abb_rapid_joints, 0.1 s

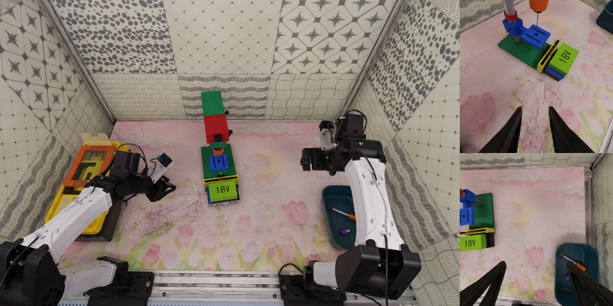R joints -8 78 82 -65 -9 -8, 324 -320 253, 49 9 -87, 6 -100 -7, 93. L joints -11 70 47 -32 24 26, 289 175 153, 43 -53 -73, -73 -68 6, 41. Camera -120 -50 883, 60 2 -80, 2 -100 0
T_ROB_R: MoveAbsJ [-7.6,78.3,82.3,-64.9,-8.5,-7.9], vmax, fine, tool0;
T_ROB_R: g_MoveTo 92.6;
T_ROB_L: MoveAbsJ [-11.1,69.9,46.8,-31.5,24.4,26.3], vmax, fine, tool0;
T_ROB_L: g_MoveTo 40.7;

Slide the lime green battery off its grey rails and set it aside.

T_ROB_R: MoveAbsJ [-6.8,76.0,73.3,-55.3,-19.1,-18.5], vmax, fine, tool0;
T_ROB_L: MoveAbsJ [-10.1,75.8,41.0,-17.0,37.6,35.0], vmax, fine, tool0;
T_ROB_L: g_MoveTo 31.3;
